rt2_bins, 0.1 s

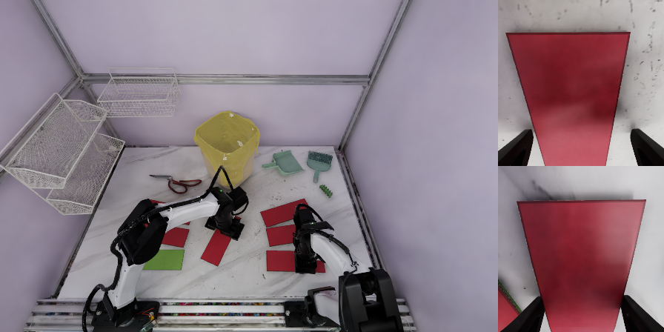R 164 -278 21, -1 0 -100, -100 4 1, 73. L 273 1 17, 0 -1 -100, -40 -92 1, 89. Camera -109 -81 905, 63 -1 -78, 0 -100 1

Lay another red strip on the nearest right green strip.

0 128 128 128 128 128 128 69 128 128 128 128 128 128 10
